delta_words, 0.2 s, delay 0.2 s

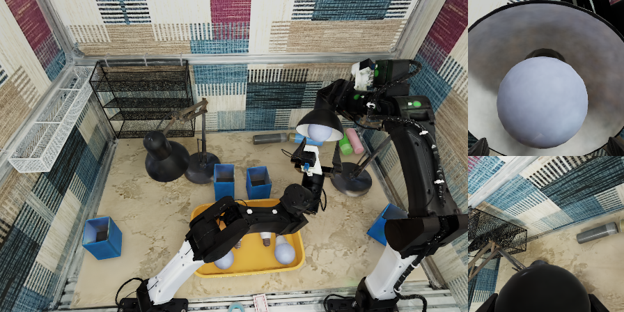R 268 468 617, -47 47 75, 75 65 6, 63. L 247 553 521, 25 -47 84, 86 -28 -42, 86. Camera 886, 0 76 65, 100 0 0

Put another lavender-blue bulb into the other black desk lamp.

R right 9 up 8 near 5 tipnear 2 cw 3 tipleft 5 open 17 L left 11 down 40 away 7 tipnear 10 ccw 1 tipright 1 open 1
